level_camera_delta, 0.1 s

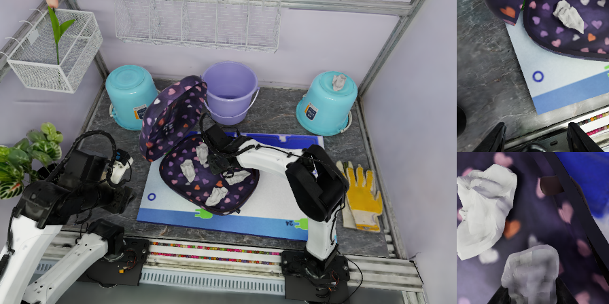R -8 813 462, -16 91 39, 93 0 37, 39. L -272 684 294, 20 87 45, 91 0 -41, 57. Camera 865, 2 85 53, 100 -2 0

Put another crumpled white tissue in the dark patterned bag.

R500504506503502501496 L500499502501499500501
